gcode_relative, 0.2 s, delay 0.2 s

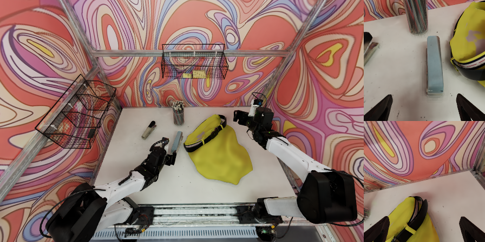R 456 -290 235, 92 -1 -39, -10 -97 -22, 92. L 305 148 96, 81 -24 -53, -30 -95 -3, 87. Camera -55 64 795, 64 0 -77, -1 -100 0

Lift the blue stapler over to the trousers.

T2 G91 G1 X-2.1 Y-4.8 Z-0.8 A-0.1 B0.1 C-0.5 S86.7
